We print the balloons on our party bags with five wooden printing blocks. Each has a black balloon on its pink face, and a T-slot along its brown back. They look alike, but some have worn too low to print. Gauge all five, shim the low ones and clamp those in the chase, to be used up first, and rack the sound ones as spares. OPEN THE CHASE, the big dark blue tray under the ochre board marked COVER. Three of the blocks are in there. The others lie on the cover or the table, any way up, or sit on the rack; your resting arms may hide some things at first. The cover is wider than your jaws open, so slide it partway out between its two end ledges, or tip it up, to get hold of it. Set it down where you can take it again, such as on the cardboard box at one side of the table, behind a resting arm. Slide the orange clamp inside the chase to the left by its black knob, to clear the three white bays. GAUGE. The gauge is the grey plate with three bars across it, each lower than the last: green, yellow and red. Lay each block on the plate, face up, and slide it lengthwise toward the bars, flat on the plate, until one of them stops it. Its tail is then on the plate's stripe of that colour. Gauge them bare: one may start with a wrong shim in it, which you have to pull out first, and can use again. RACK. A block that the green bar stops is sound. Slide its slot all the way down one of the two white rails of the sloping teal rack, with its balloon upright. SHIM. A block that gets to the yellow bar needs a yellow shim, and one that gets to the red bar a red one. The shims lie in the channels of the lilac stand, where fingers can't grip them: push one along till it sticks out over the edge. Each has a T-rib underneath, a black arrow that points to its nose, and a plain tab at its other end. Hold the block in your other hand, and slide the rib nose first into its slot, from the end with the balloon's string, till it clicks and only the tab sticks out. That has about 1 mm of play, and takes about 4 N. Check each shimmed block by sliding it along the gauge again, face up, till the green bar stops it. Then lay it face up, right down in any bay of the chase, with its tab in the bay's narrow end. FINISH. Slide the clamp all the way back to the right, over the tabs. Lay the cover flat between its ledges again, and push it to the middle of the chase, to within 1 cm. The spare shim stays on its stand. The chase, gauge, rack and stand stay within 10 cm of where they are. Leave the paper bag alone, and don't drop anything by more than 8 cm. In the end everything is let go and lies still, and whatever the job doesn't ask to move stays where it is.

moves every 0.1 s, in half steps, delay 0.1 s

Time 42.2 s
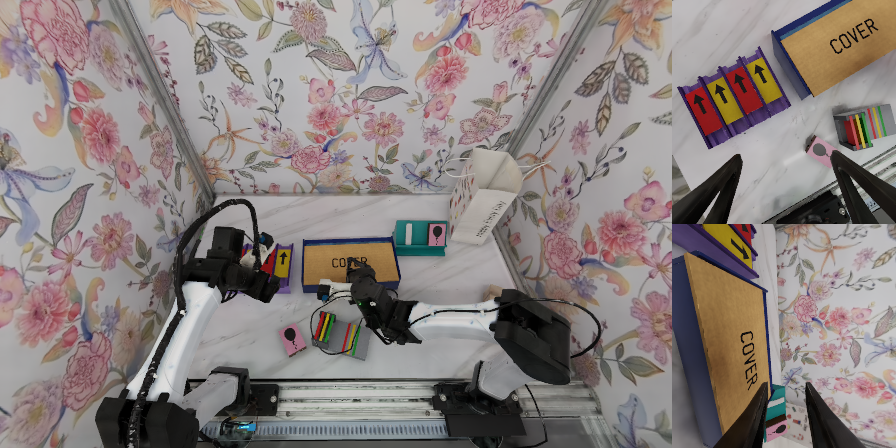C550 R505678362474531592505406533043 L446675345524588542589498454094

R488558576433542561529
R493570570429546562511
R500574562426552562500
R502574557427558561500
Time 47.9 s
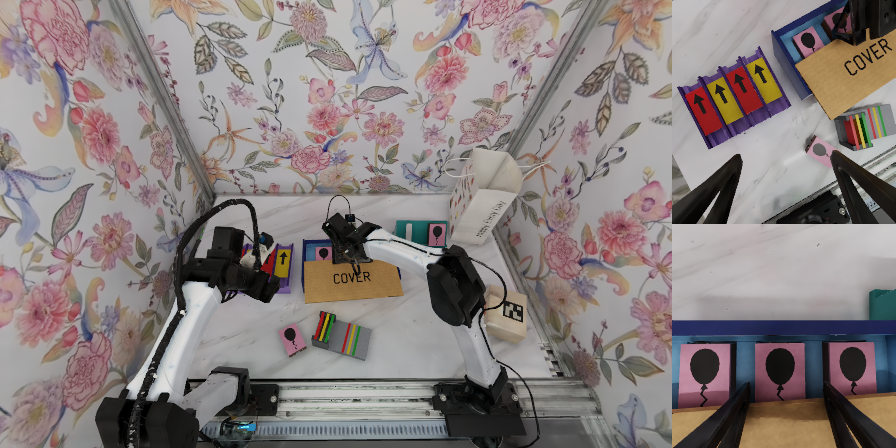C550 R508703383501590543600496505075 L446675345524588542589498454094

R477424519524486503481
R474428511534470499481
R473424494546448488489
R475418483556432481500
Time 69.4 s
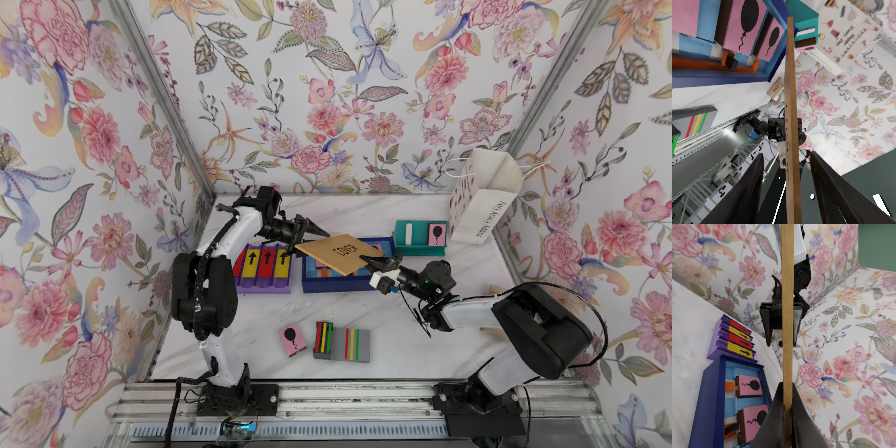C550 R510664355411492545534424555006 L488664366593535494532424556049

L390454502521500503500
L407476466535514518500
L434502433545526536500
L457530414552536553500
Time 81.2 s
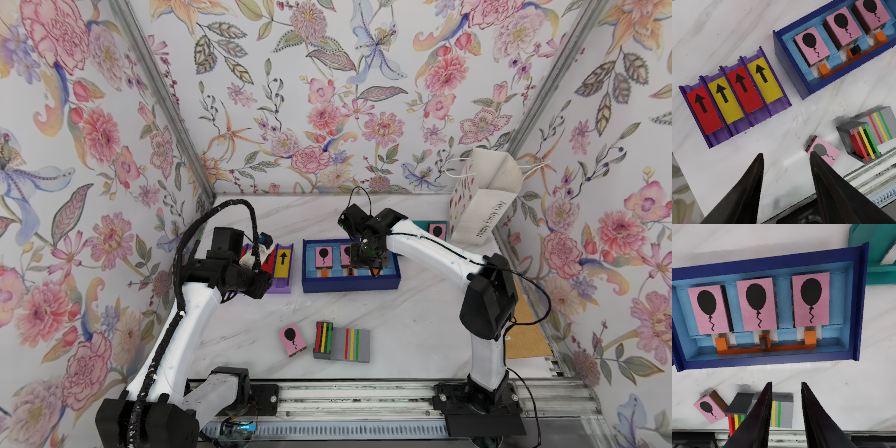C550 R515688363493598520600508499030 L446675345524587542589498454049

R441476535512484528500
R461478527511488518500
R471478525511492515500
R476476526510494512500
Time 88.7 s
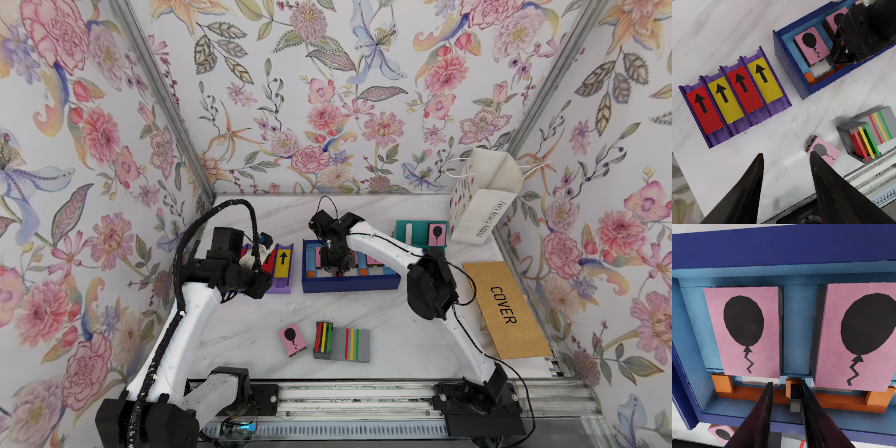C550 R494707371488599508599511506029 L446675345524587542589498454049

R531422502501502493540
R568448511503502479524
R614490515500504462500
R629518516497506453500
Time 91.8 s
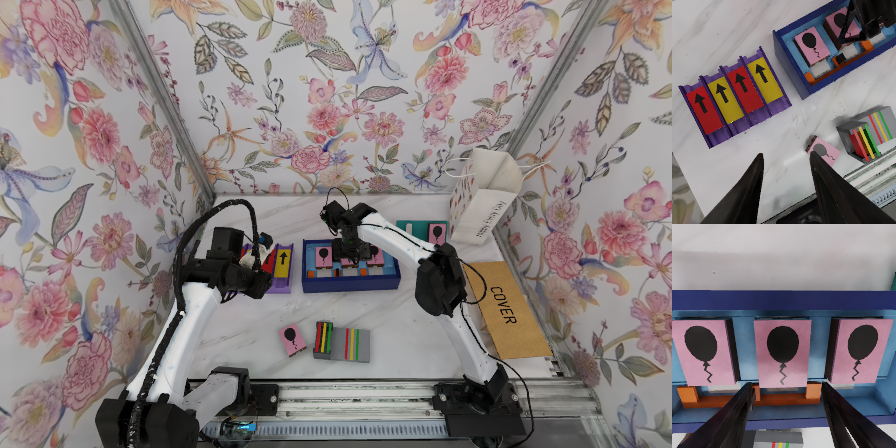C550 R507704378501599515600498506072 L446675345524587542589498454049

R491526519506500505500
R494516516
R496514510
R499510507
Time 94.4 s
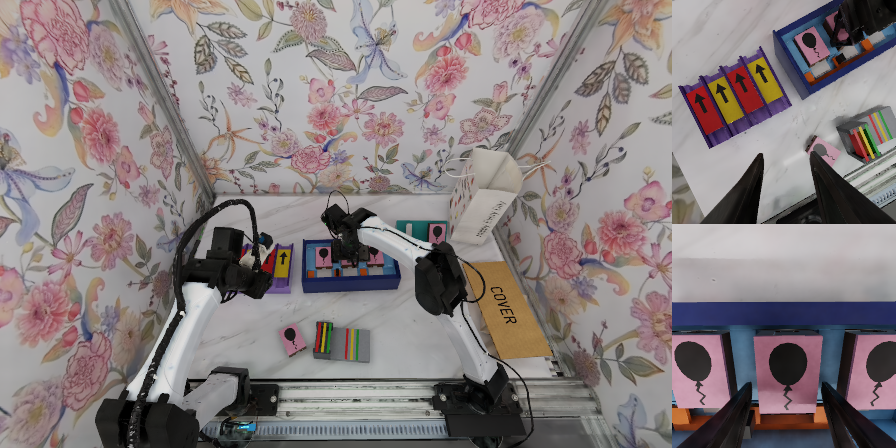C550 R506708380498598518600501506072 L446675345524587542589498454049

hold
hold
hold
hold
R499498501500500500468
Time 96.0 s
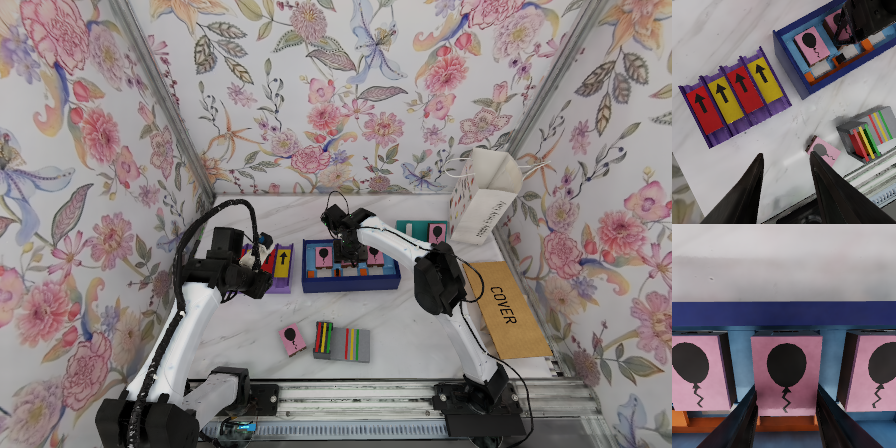C550 R506708380499598517600500506054 L446675345524587542589498454049

R499434501503500503490
R500408500507500507490
R503412464506480505490
R508424429503460503490
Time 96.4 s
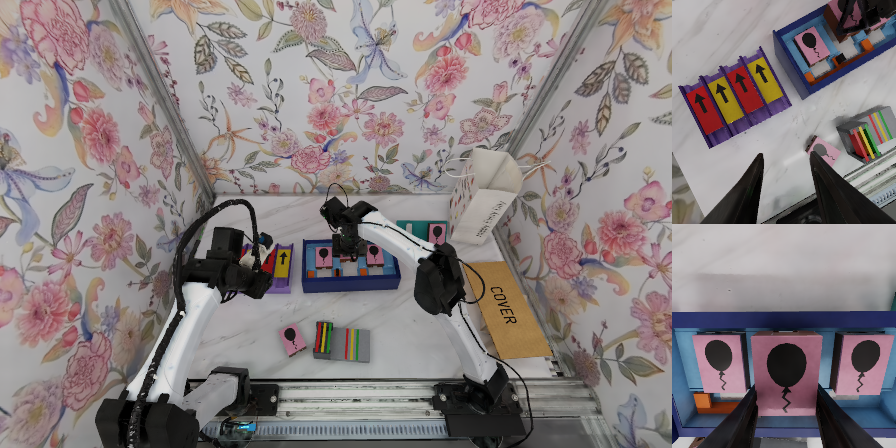C550 R505701382497598519600502506054 L446675345524587542589498454049

R512438389500436500490
R503444372502420504490
R493458366503408506490
R493470369505404507490
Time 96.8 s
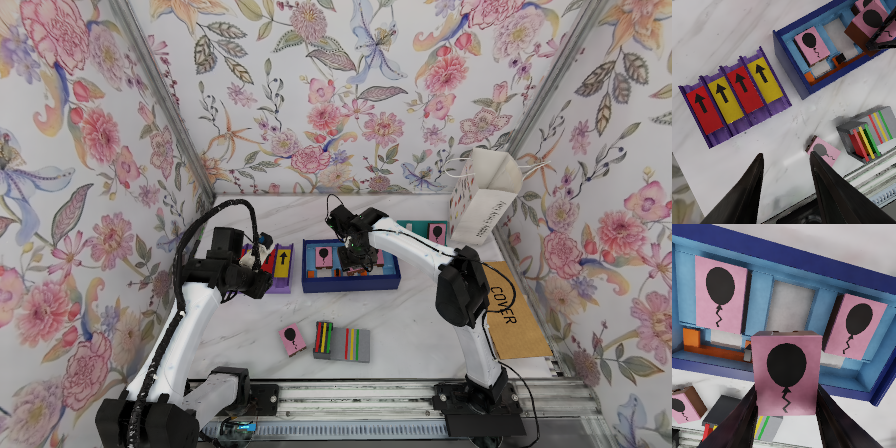C550 R510696364496599513594500533054 L446675345524587542589498454049

R496482371505402507490
R502490371503400508490
R506494370505400510490
R507500368505400513490
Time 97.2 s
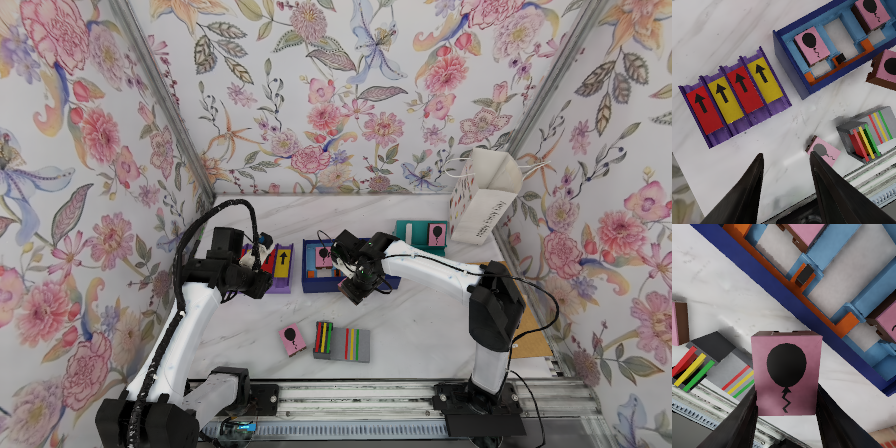C550 R512697342492599507568500573054 L446675345524587542589498454049

R509508375505406513490
R508516385505412515490
R506518411505428515490
R503516429503442514490
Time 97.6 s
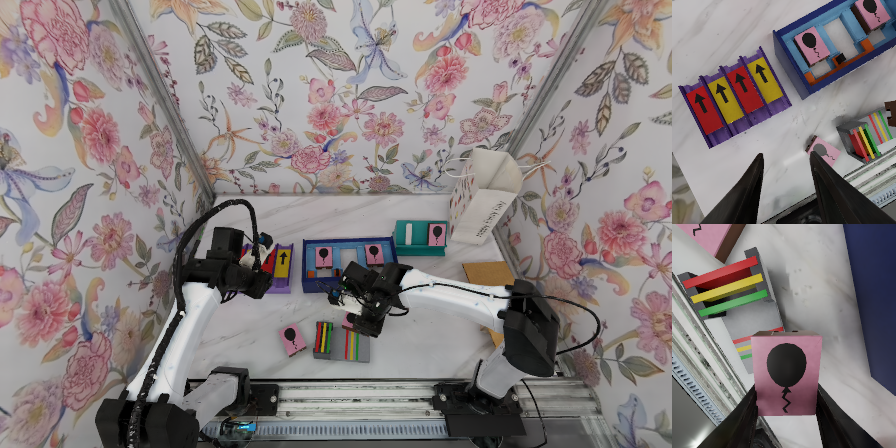C550 R516701322489599501529502596054 L446675345524587542589498454049

R494502459503464514490
R489492479503478514490
R490488491502488513490
R493488490502492510490
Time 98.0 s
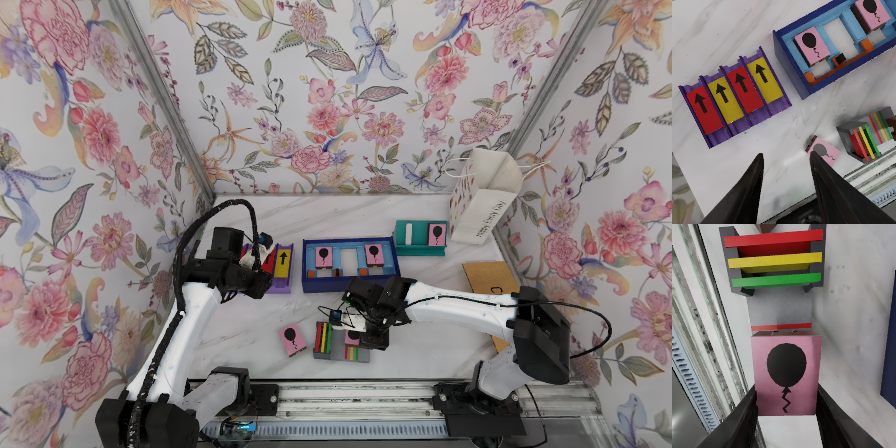C550 R517703316487599500512502599054 L446675345524587542589498454049

R493498490500494508490
R490510491500496508490
R487524491500496506490
R483534492500498506490
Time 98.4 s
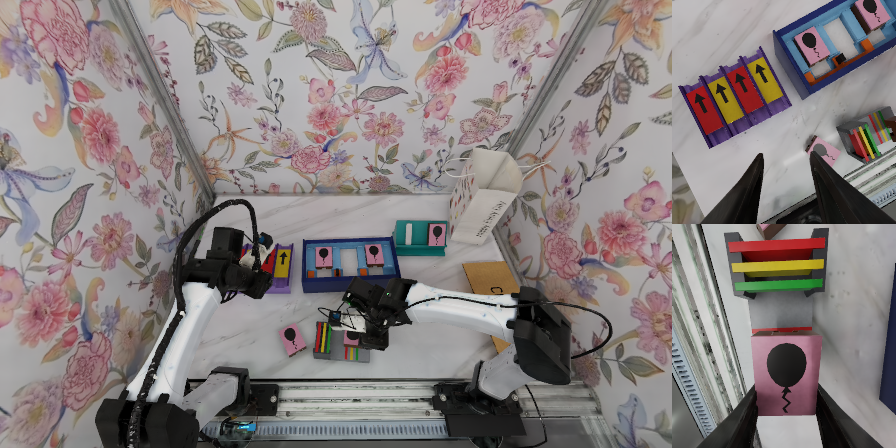C550 R516704316485599500510501599054 L446675345524587542589498454049

R481536494
R483536495
R488524495
R491514495
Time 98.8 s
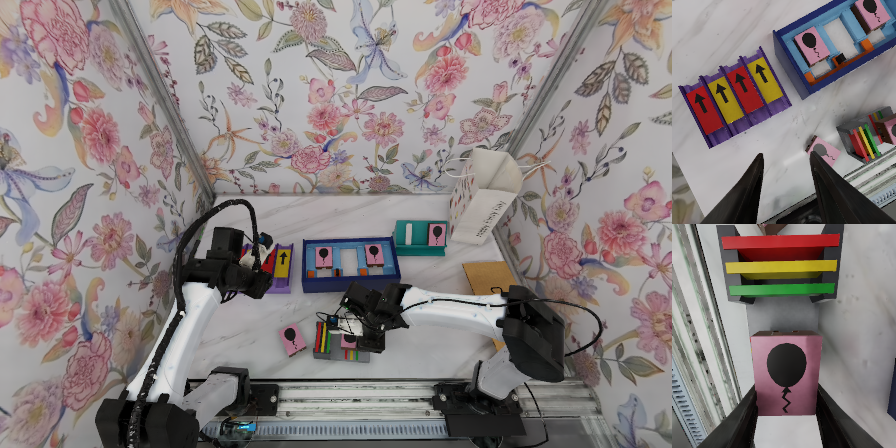C550 R514709316484599501509501600054 L446675345524587542589498454049

R495508493
R498508493
R500508492
R502508491
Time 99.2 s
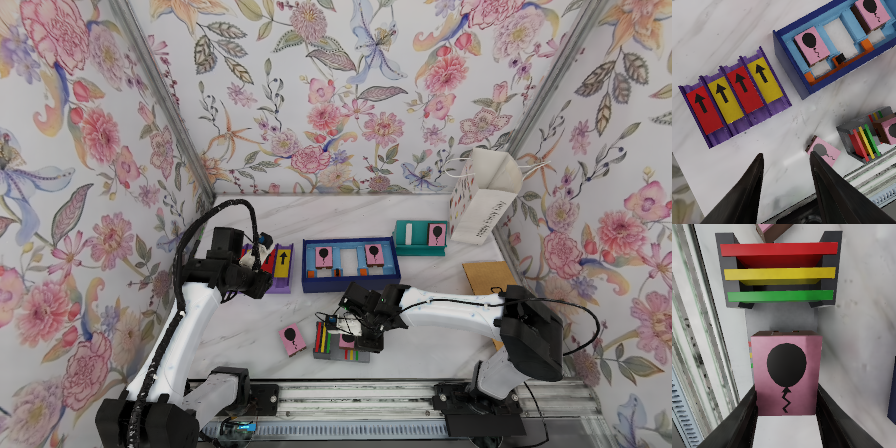C550 R513709316483599501509500600054 L446675345524587542589498454049

R501508493
R501504496
hold
hold
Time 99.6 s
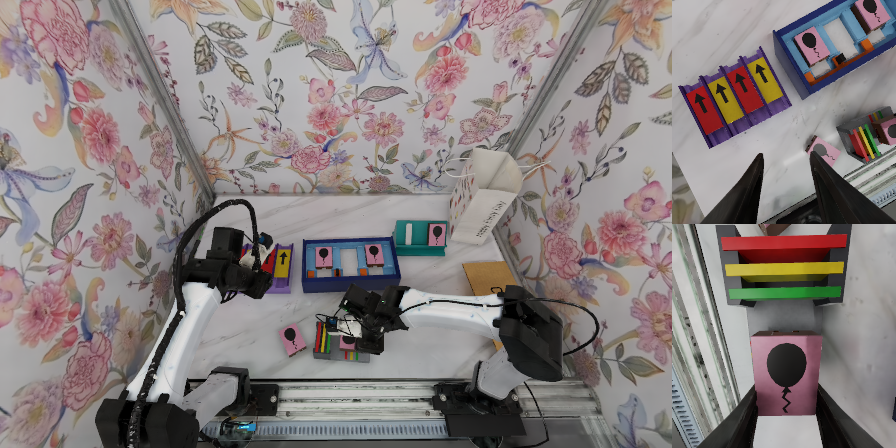C550 R513710315483599500509501600054 L446675345524587542589498454049

hold
hold
R496510499
R493518499
R490524499500498500490
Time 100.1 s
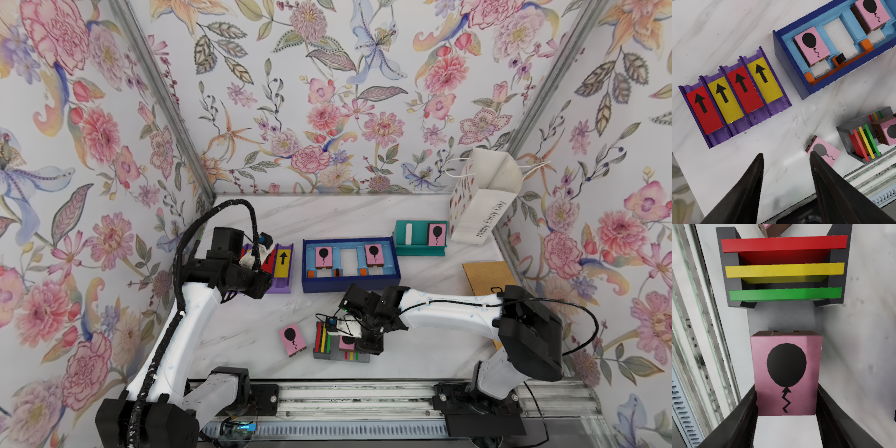C550 R513711315483599500509502600054 L446675345524587542589498454049

R490524499
R490518502
R492512503
R496510502
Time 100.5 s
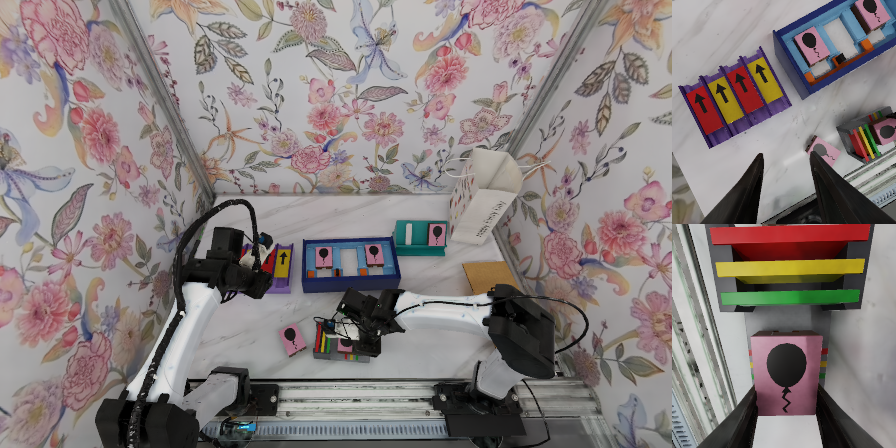C550 R512714315483599500509502600054 L446675345524587542589498454049

R497510500
R492510500
R485508502
R476508502
R468506503
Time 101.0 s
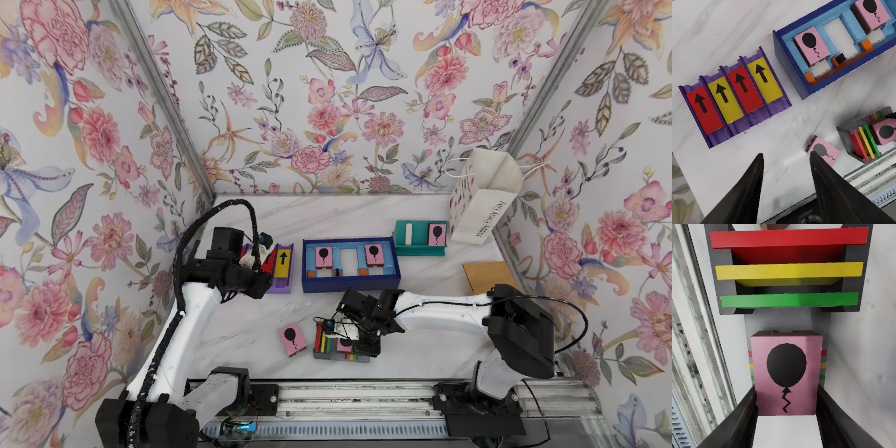C550 R511714315483598500509501600054 L446675345524587542589498454049

R468506503
R472506504
R479506502
R482506502
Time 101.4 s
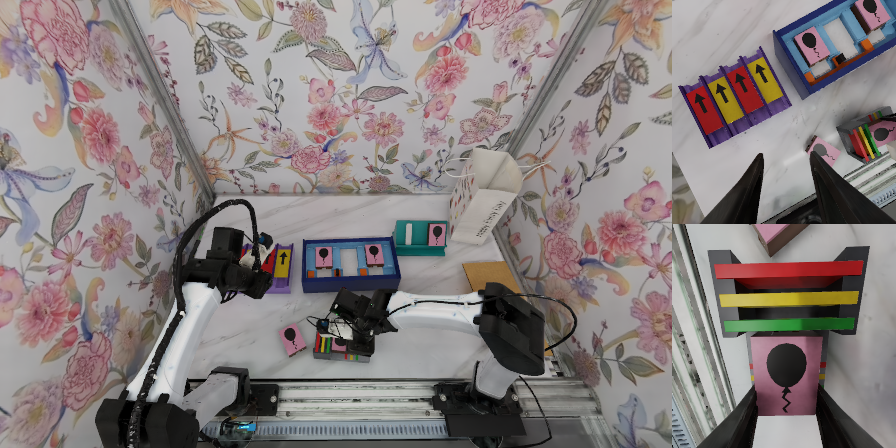C550 R508714315483599500509501600054 L446675345524587542589498454049

R485506502
R486506501
R489506500
R489506500
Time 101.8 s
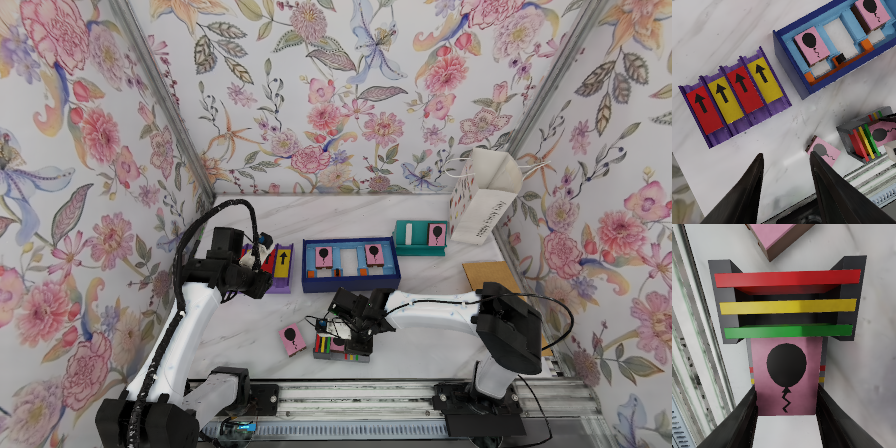C550 R507714315483599500509501600054 L446675345524587542589498454049

R490506502
R490506502
R492506500
R489506500
R487506502
R486504501
R486504501
R487504502
R487504502
R489504500
R489504500
R487504502
R487504502
R489504500
R500504500501496499490
R513504501
R523504502
R530504500
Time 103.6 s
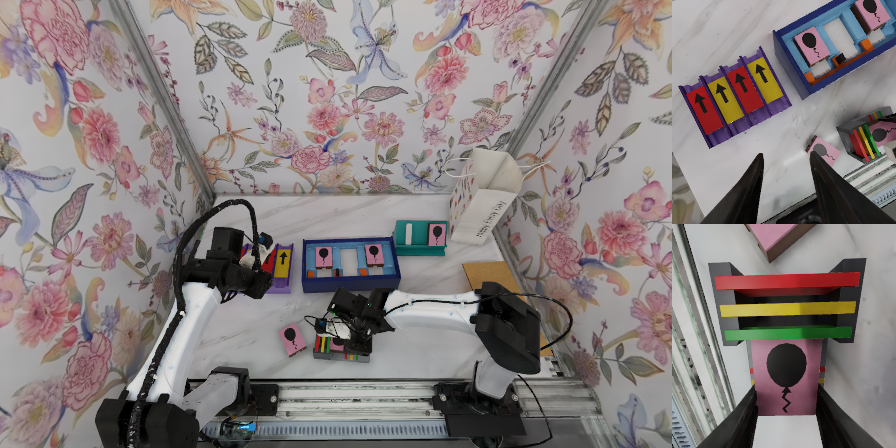C550 R506714315483598500509501600054 L446675345524587542589498454049

R535480500501496496490
R537454498500496494490
R548420528506510500490
R548386560513524509490
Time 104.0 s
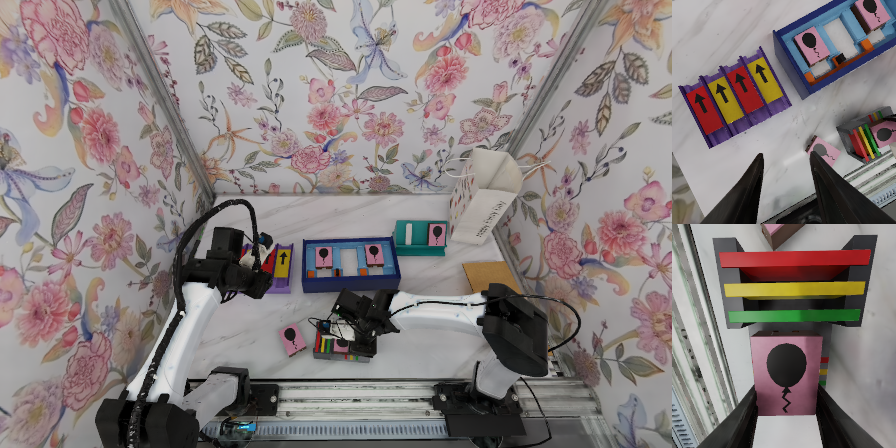C550 R510712314484599500509502600054 L446675345524587542589498454049

R550378608524544522490
R554384636532558527490
R567406652537570528490
R570416657539574528490
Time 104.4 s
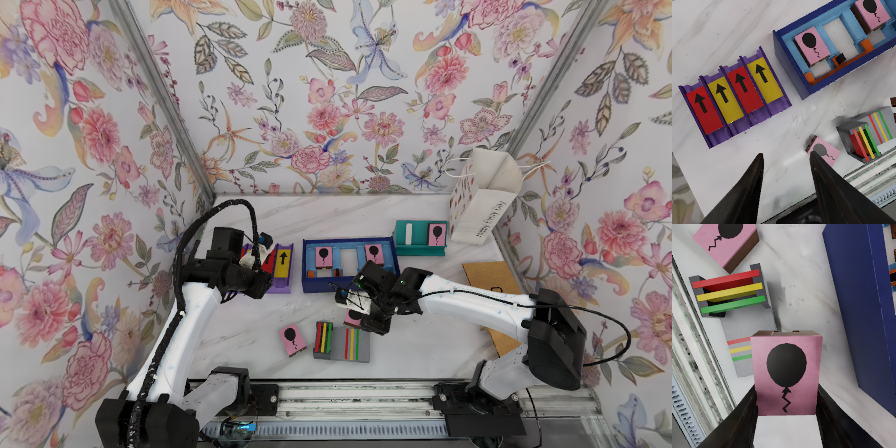C550 R518697329475596512531496595054 L446675345524587542589498454049

R572426661542576531490
R578434664545578534490
R583442666550582535490
R586442669553582537490
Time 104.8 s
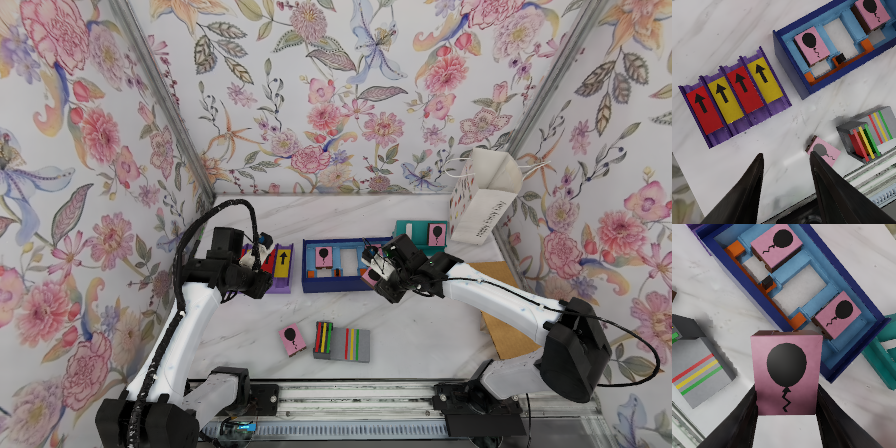C550 R530690353473589538566489574054 L446675345524587542589498454049

R589448672557584539490
R595452674561586540490
R594468663561582537490
R593478650561576534490
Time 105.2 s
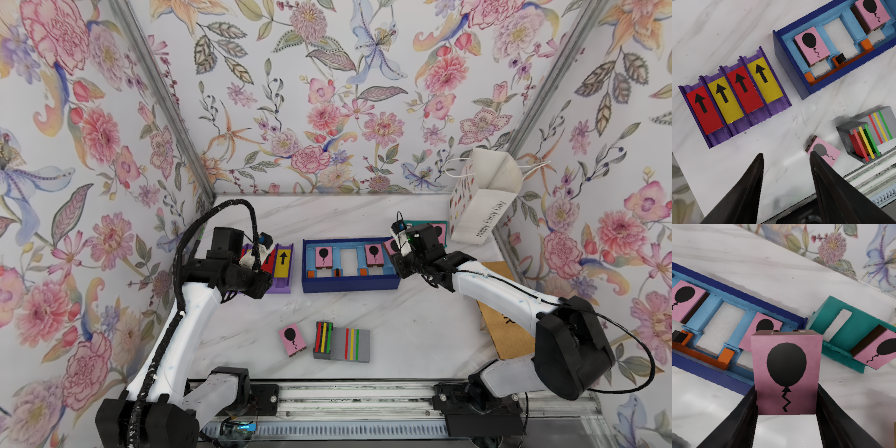C550 R545689376482575563592489539054 L446675345524587542589498454049

R579474624556564530490
R565462606552552526490
R541446576545536519490
R526442551534524513490
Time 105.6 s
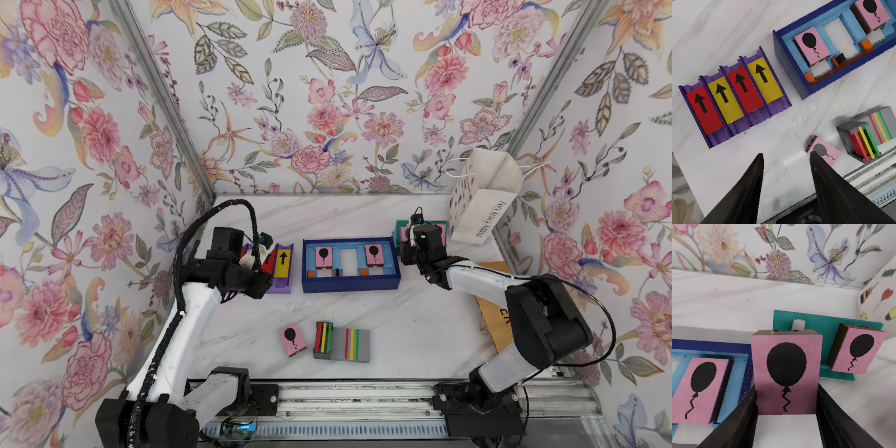C550 R556695391495563578599496510054 L446675345524587542589498454049

R517448532526516507490
R517458523520512505490
R515464519517510502490
R516468518516510501490
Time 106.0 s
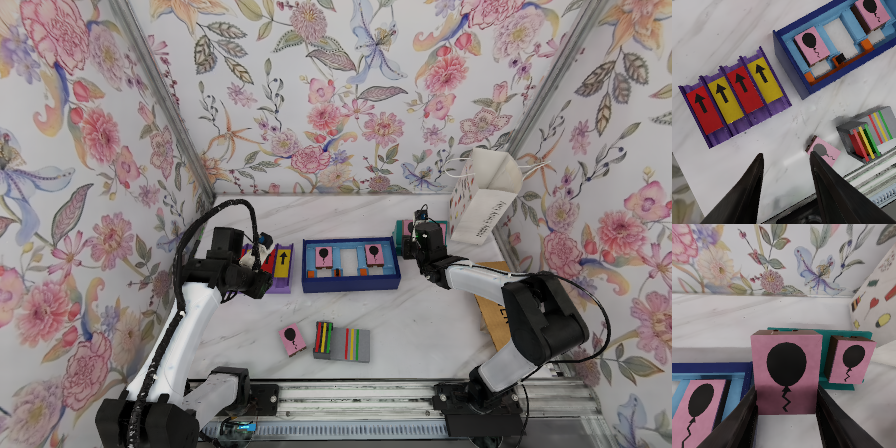C550 R557691394496557582600499505054 L446675345524587542589498454049

R515472514513508501490
R513480509508506500490
R507488504
R501492501
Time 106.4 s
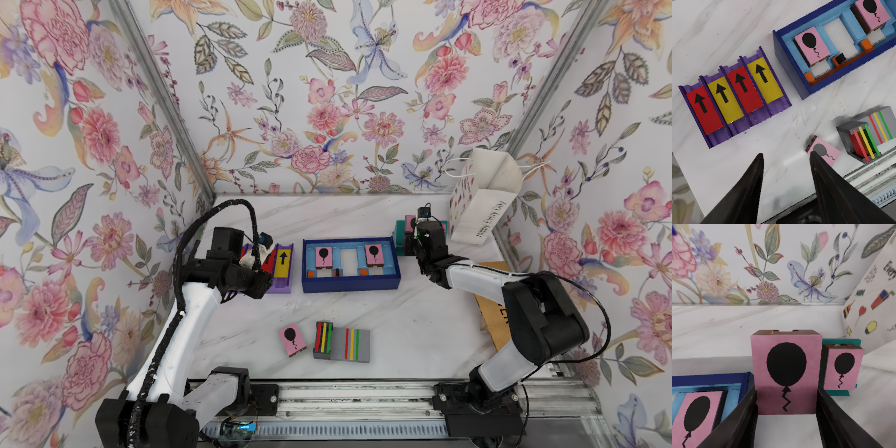C550 R559688396499552585600499501054 L446675345524587542589498454049

R500494500
R499496499
R499496499
R499496499
R499496499
R499496499
hold
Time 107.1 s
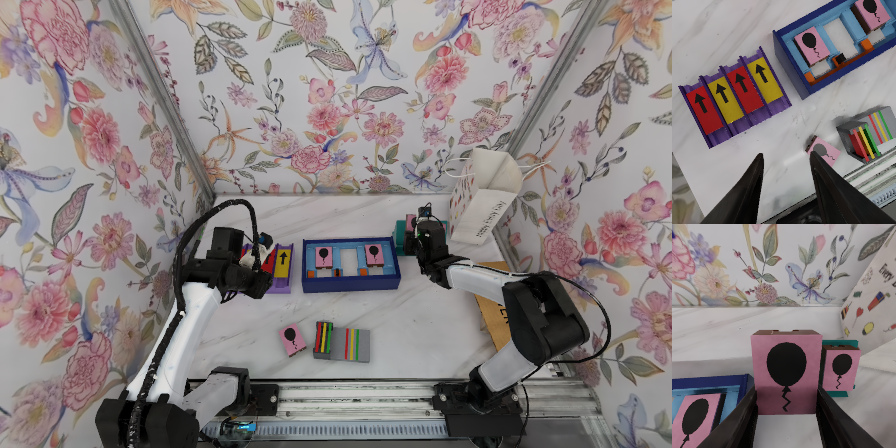C550 R559688396500552586600499501054 L446675345524587542589498454049

hold
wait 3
R499502518500500500490
R500502538503500500490
R499504569507500501490
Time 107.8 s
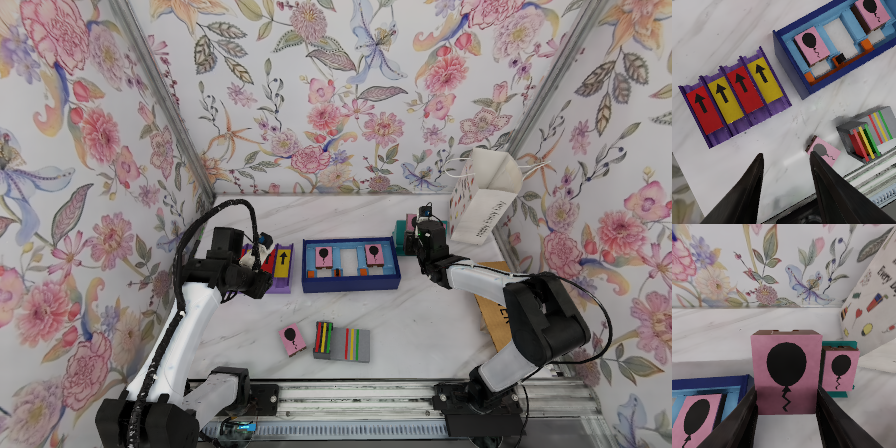C550 R559687397500551586600499501054 L446675345524587542589498454049

R497508595510498501490
R494512587510496501490
R492512571507496501490
R489506550507496501490
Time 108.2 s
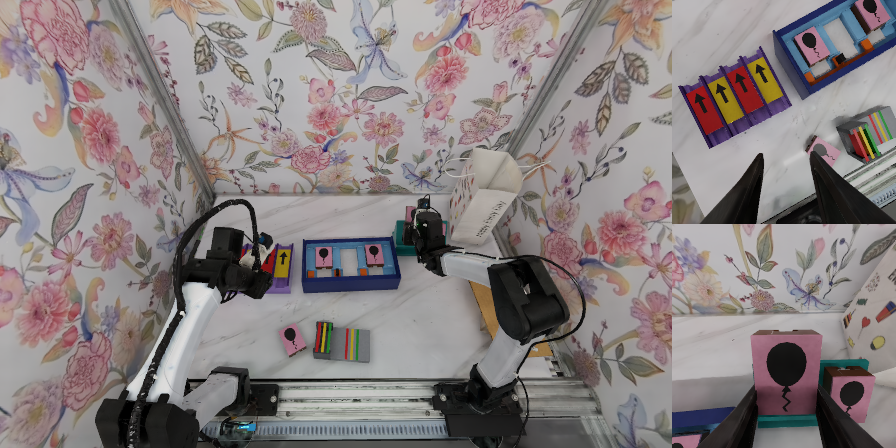C550 R561690408501550587600500499054 L446675345524587542589498454049

R489506542507496501490
R491506527506496500490
R494506521
R494502519
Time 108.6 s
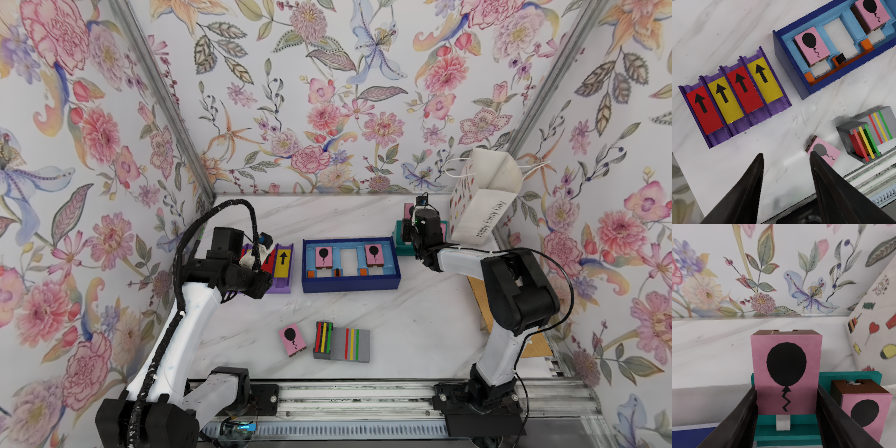C550 R560691411500549587600500500054 L446675345524587542589498454049

R495502517
R495502517
R494504516
R496504513
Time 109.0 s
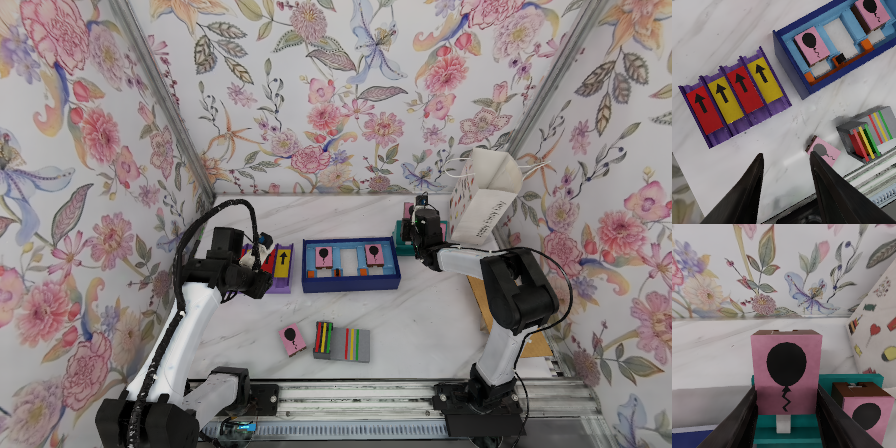C550 R560691412500548588600500500054 L446675345524587542589498454049

R496502507
R499498504
R500496503
hold
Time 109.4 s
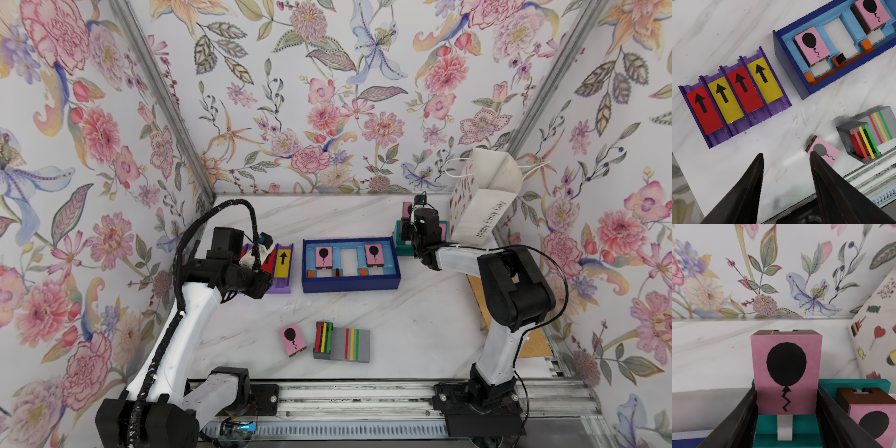C550 R559691414499547588600500501054 L446675345524587542589498454049

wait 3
R499500501497500500490
R497500503
R496500504494500500490
R499506501491500498490
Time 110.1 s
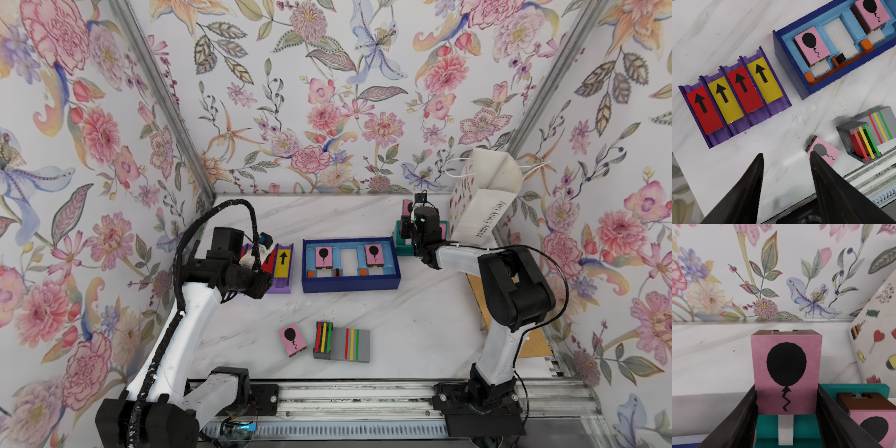C550 R559689415499546589600500501054 L446675345524587542589498454049

R500514497490500499490
R501518493490500499490
R501520490490500499490
R501518493493502499490
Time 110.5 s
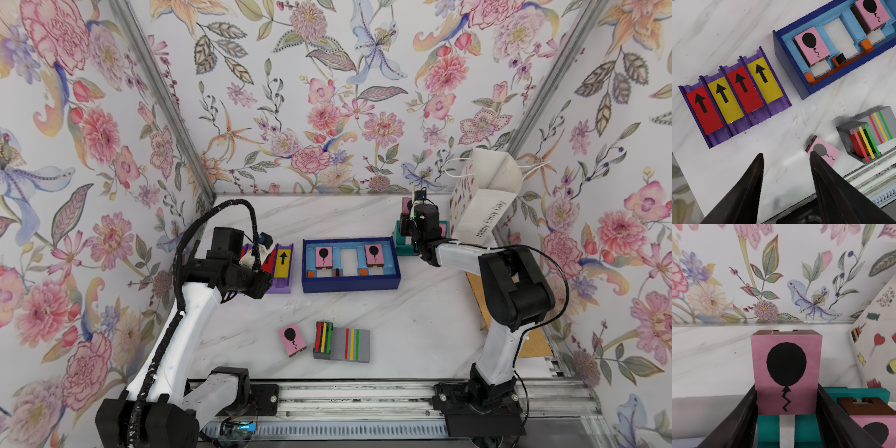C550 R558688416499546589600500501054 L446675345524587542589498454049

R501518496493502499490
R501518499
R501516501
R502510504
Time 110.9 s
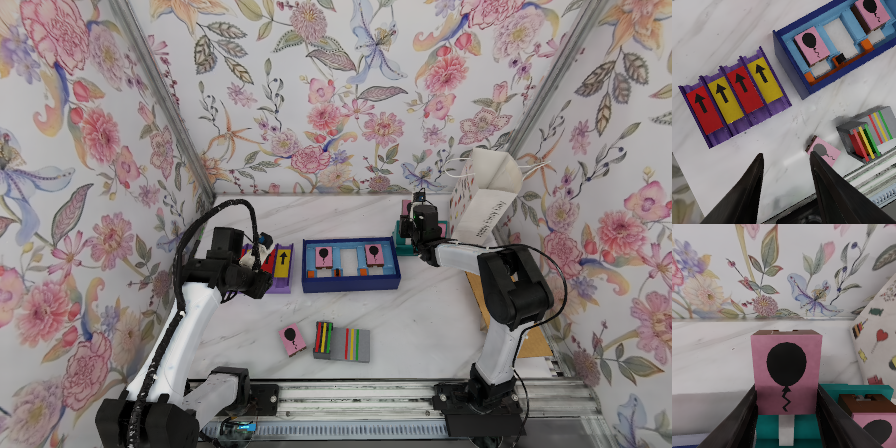C550 R559691415499549587600499502054 L446675345524587542589498454049

R500506506
R500504506
R502504504
R502504504
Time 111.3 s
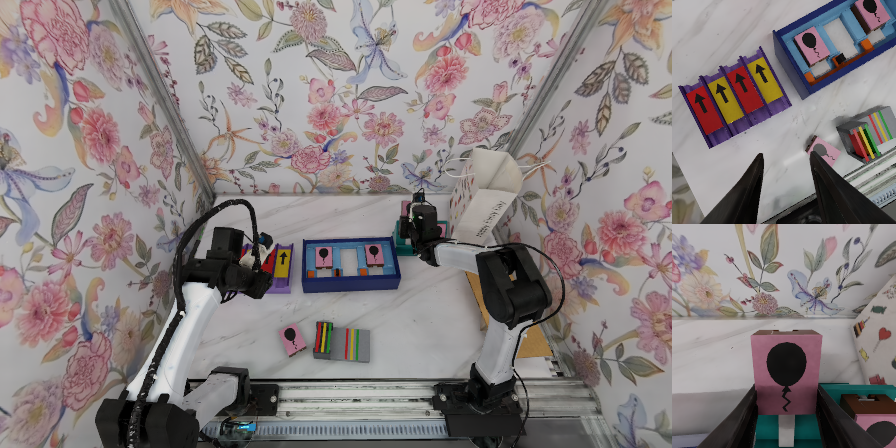C550 R559692415499550587600499501054 L446675345524587542589498454049

R500504503
R501506501
R501510499499500501490
R501512499
R498516493496500502490
R495520490494500500490
R501524484492500500490
R506530481490500502490
R506534476489502500490
R504540472489500500490
R504542469489502500490
R501544466489500500490
R502544469487500499490
R504544469484502499490
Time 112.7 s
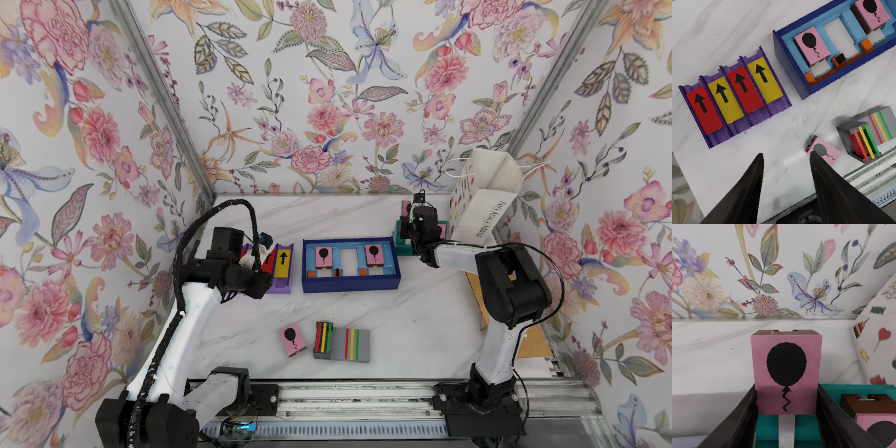C550 R559692415499548588600500501054 L446675345524587542589498454049

R504542469484502499490
R504544469484502499490
R506544470484502499490
R506538473486502498490
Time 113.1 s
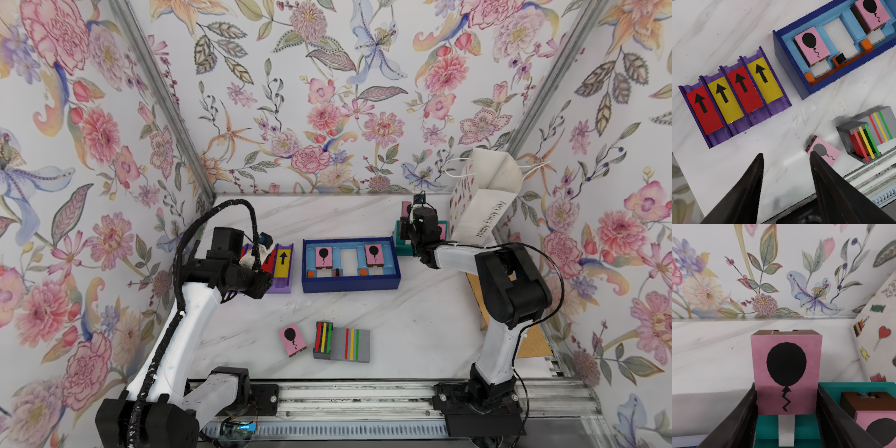C550 R559693415499548588600500501054 L446675345524587542589498454049

R505530480487500499490
R503528481489500498490
R502522486489500498490
R502518489491500498490
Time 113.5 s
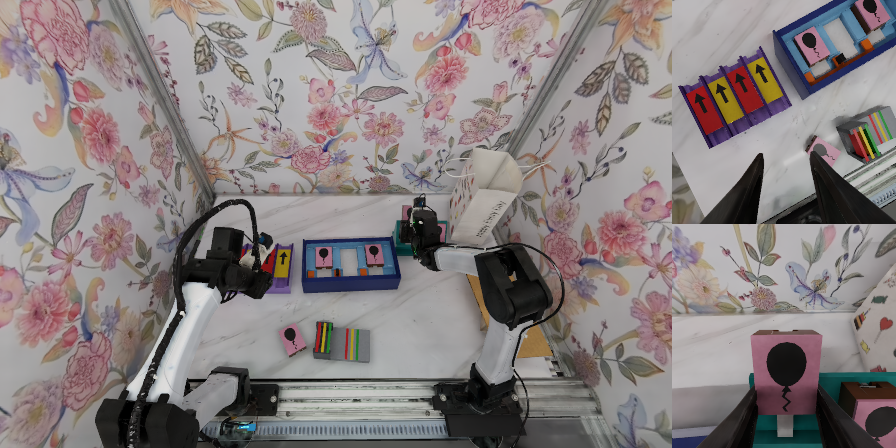C550 R559695413499550586600501500054 L446675345524587542589498454049

R502516491491500498490
R502514491493500499490
R501514493494500497490
R501512493
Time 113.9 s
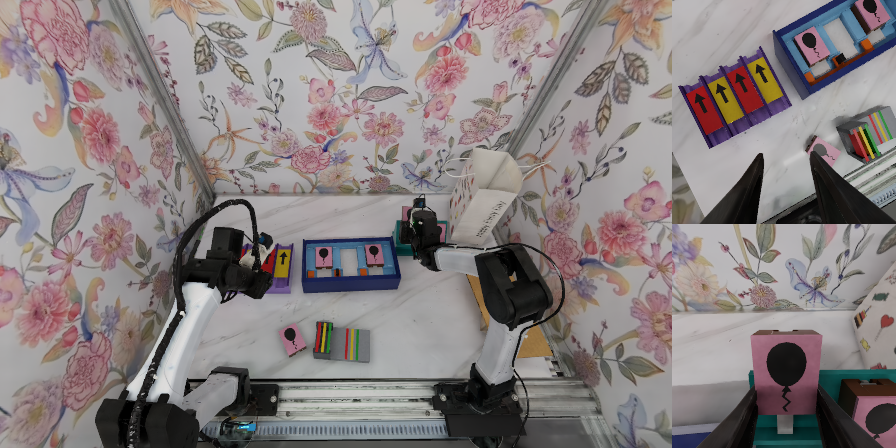C550 R559695412499552586600500500054 L446675345524587542589498454049

R500510494
R503510494
R503510494
R503508497
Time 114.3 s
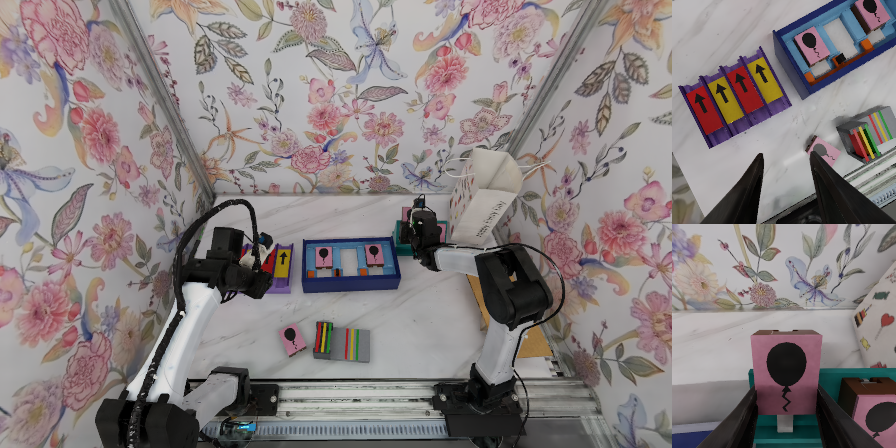C550 R559696412500552585600500500054 L446675345524587542589498454049

R503508497
R501516487497498500490
R498524479496498502490
R497540468
R498548460497496503490
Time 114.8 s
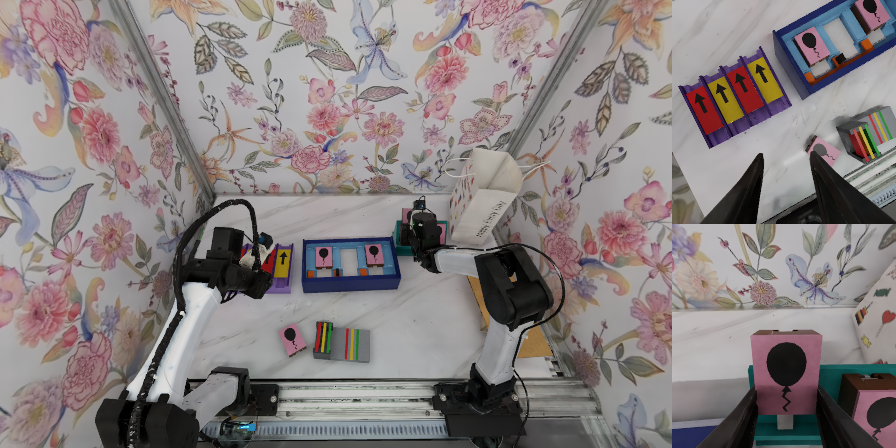C550 R559697411499552585600501501054 L446675345524587542589498454049

R500548462
R499532475
R494508492509498502490
R493500499513500504490
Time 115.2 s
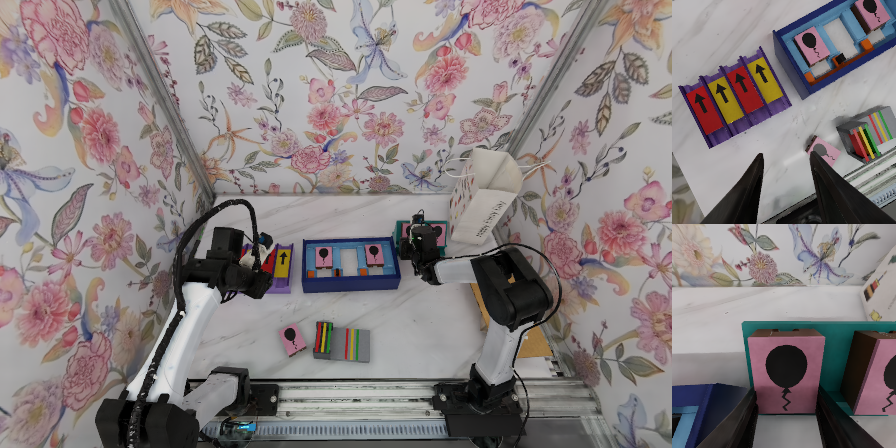C550 R559707403498557582600501502054 L446675345524587542589498454049

R496500499511500502490
R499502499510500501490
R499502501507502501490
R499502501506502503490
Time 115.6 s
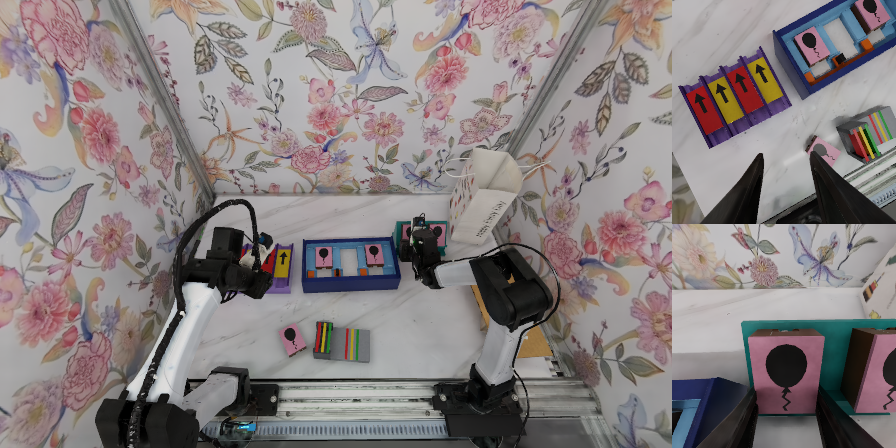C550 R559707402497555584600501503054 L446675345524587542589498454049

R500502503
R499502504
R500502503
R500504503
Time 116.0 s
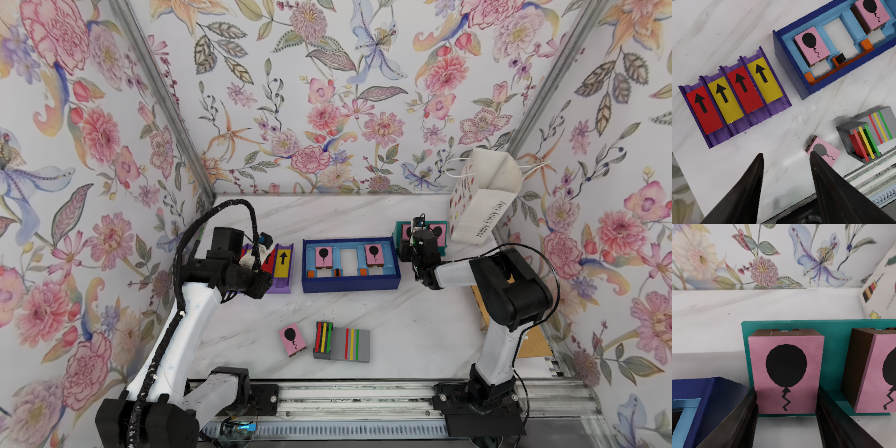C550 R559707402497554584600501503054 L446675345524587542589498454049

R499502504
R500502503
R499502501
R499502501
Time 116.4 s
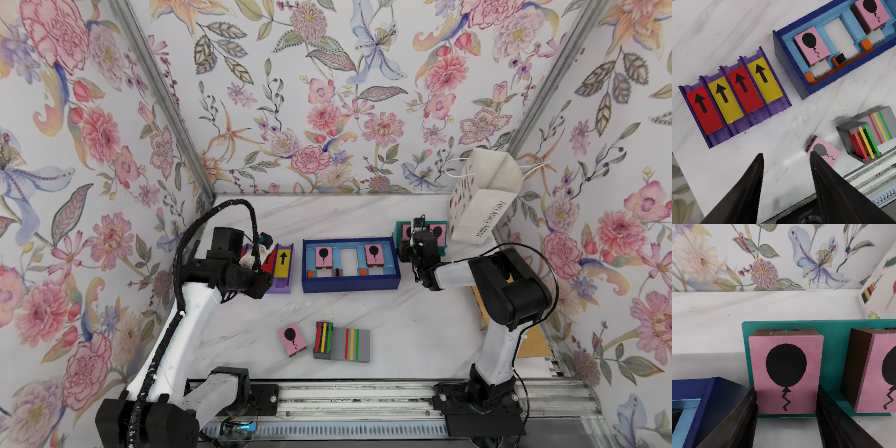C550 R559707402497553585600501503054 L446675345524587542589498454049

R499502501500502500514
R499504501500502500509
R499502504500500500507
R496486507
